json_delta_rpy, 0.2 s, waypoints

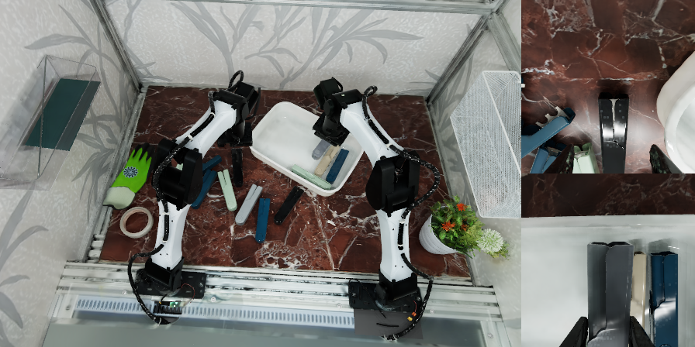R 468 -146 99, 23 -6 -97, -53 -84 -8, 30. L 432 156 89, 16 6 -99, 14 -99 -4, 60. Camera -134 45 950, 47 2 -88, 6 -100 1

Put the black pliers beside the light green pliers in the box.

{"right": {"grip": 0.21}, "left": {"position": {"x": 0.9, "y": -1.5, "z": 0.3}, "rotation": {"roll": -0.3, "pitch": -0.8, "yaw": 0.3}, "grip": 0.64}}
